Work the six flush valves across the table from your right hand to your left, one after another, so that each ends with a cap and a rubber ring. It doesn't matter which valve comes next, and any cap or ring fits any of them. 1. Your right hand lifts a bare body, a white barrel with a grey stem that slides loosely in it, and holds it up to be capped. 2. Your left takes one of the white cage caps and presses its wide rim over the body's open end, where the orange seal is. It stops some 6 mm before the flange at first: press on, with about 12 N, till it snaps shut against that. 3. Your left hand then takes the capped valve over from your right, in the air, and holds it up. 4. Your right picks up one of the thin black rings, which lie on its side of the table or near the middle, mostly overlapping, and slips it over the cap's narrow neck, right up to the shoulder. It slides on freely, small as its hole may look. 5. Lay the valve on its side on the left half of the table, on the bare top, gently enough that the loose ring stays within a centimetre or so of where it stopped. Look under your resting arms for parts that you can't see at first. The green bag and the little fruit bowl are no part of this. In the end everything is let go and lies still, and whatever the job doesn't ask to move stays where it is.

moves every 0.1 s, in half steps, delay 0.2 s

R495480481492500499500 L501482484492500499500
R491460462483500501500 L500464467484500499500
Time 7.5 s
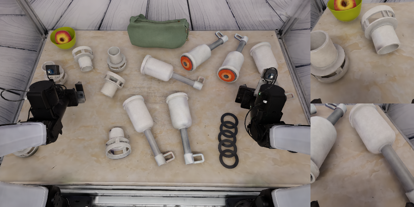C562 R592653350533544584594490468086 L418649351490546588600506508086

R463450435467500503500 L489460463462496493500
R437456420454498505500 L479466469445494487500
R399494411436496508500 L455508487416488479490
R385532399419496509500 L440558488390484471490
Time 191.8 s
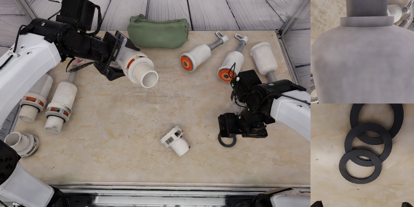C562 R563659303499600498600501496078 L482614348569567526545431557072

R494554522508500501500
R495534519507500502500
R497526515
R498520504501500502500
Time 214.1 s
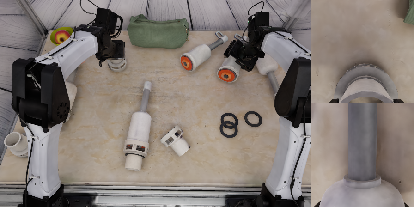C562 R580665389492591540581529450071 L457655392504587550600497497051

R499504496497500500484 L500510497497500500484
R499504496 L500512497
R499504496 L500510497
R499504496 L500510497
R499504496 L500510497
R499502496 L499510498
R499504496 L499510498
R500504497 L499510498
R500502497 L499510498
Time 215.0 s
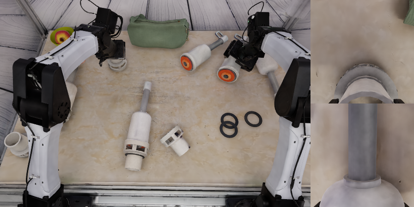C562 R580665389493591540581529450071 L457655392504587550600497497051

R500502497 L498510497
L498508497
L498510497
L499508498
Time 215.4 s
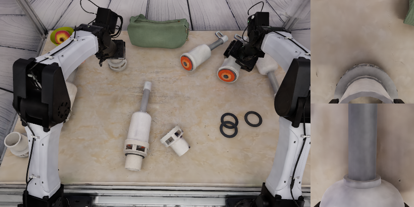C562 R580665389493591540582528450071 L457655392504587550600497497051

L499508498
L499508498
R500478487497500500490 L496484485494500502490
R502454476493500500490 L495460474492500503490
R500418467493500500490 L498422461493500500490
R501382464494500502490 L500382450494498499490
R480342480514510512490 L533328447525498473490
R456308496535520523490 L566272447558496451490
R417294490554536542490 L591256421578496431490
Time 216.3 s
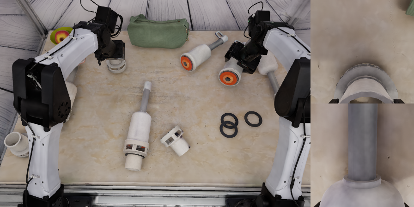C562 R579662382492596528581523446071 L457653389503589545600497498051

R384294483566546557490 L615254417591496418490
R369322469565552566490 L618294400586496415490
R367340471565556569490 L608332390576494415490
R376354469565560569490 L596350384570492417490
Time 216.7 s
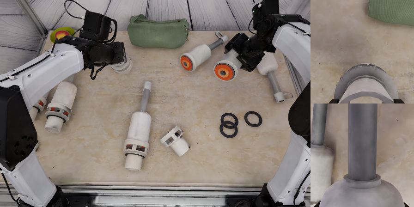C562 R568643373484590540567540437071 L466635371521575563597474498051

R383356466565562569490 L587346381569490415490
R401384465554548552490 L580334381572486413490
R419412469544534534490 L567328381572482410490
R459426496537524522490 L556332379570478407490
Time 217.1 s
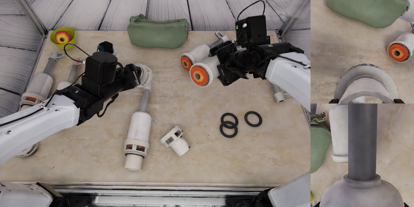C562 R546633360475578557537563431071 L482631348541550576584446490051

R488434517532520516490 L545338378567476403490
R506428531533516513490 L540358397559478415490
R509422536534512512490 L533378415549482425490
R507424532533508510490 L523418457529488453490
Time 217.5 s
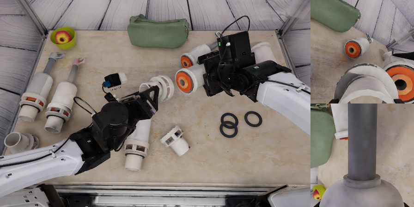C562 R536632353475574562526567431071 L497623326551516584564428474051

R506426528532506509490 L515450483515494476490
R505432526529504508490 L502450499511496484490
R501446524523502507490 L497448500509498486490
R497466520516502505490 L498440497511498484490
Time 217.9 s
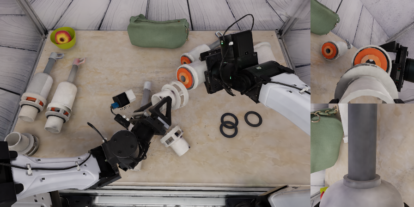C562 R538628355476570567523571434071 L505622318551500586555423468051

R495486514510500503490 L498436497511498484490
R496494508 L496436498511498484490
R497500502 L496438498511498484490
L495442496511498484490
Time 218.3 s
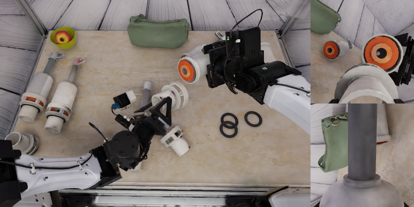C562 R538622358475563573520577440071 L505622319550500586555423468051

R497504500 L495452496507500487490
R499504498 L496470498504500492490
L499488498
R499504498
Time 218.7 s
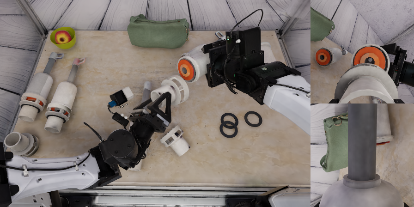C562 R538622358475562574520578441071 L504615319549494587551421465051

R499502498 L502508499
R499504498 L502508499
L502508499
L502508499
L500508500
L500508500
L502508499
L500508500
L500506500
L500506500
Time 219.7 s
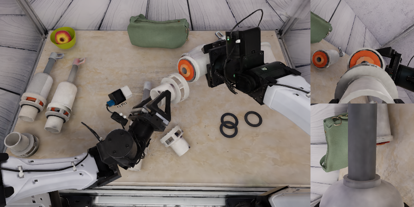C562 R538622358475563574520578441071 L504614319549492587550421465051

L500504500
hold
hold
hold
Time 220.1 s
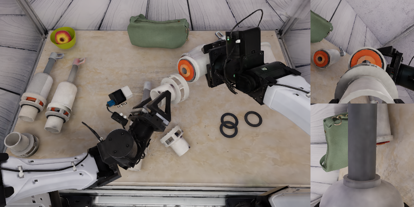C562 R538622358474563574520578441071 L504614319549493587550421465051

hold
L507498515
L515494529
L519486548
L522482561
R496500498 L519486551500500503490
R492500496498498501490 L518492534498500504490
R491500494 L517502515496502505490
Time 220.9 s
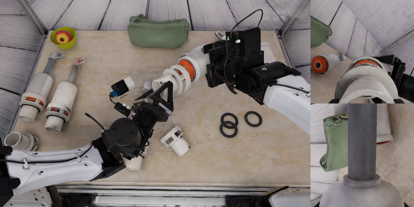C562 R538622358474563574520578441071 L506612326547492588550421466051

R491500494498496501490 L512504509
R492498496 L508506507
R492498496 L506504508
R493498498 L505500506
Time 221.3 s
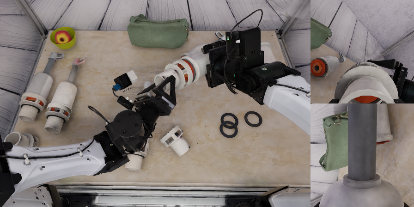C562 R537622358474563573520578441071 L507611328547494588552421467051

R493498498 L505498506
R490498497 L505498506
R489496496 L504500505
R488496497500498503490
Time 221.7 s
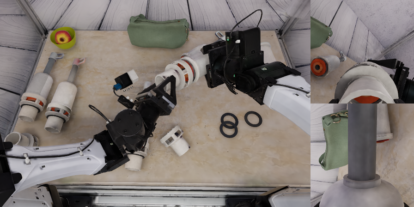C562 R537622357473563573520578440071 L507611328548495588552421467051

R489494496
R489494496500498503490
R488494497
R486492495501496504490
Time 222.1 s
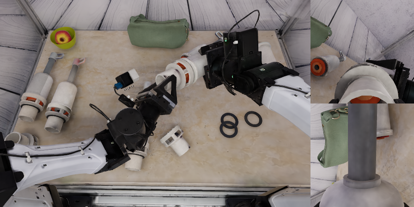C562 R535622357472563572521577440071 L508611329548495588552421467051

R486490495
R490490497 L508504504501498502490
R492490499 L517510509500496503490
R494490499 L525516513500500503490
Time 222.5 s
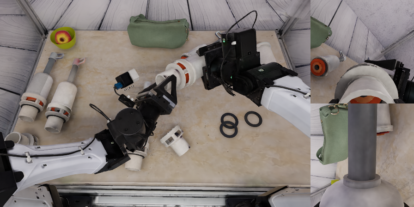C562 R534623356470563571522577440071 L508612329548495588552421467051

R492490499 L528518517500504500490
R484490495499494506490 L538532524500512500490
R474490492499492508490 L550546530497520500490
R470490490499488508490 L558558534497524502490
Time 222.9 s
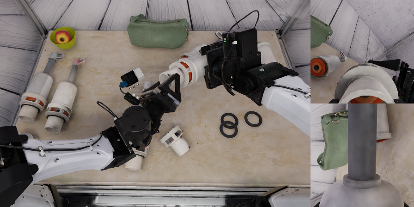C562 R537623357475564573522577440071 L511613332547495588552421467051

R459490486500484510490 L562574538493526508490
R440490480498478514490 L548568526491520512490
R422488474498470517490 L535564513489516516490
R406490469495464519490 L497538482487500520490
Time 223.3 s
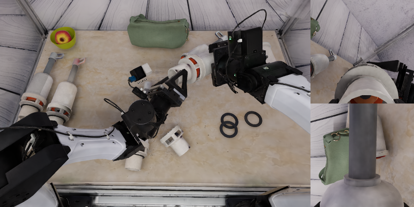C562 R545623360486563576519577439071 L517615337554488584543419461051

R405492467495464519490 L468512461489488521490
R405492467495462519490 L450498450490482520490
R417492470496468518490 L442486451495478519490
R444490480497476512490 L465492467497486515490
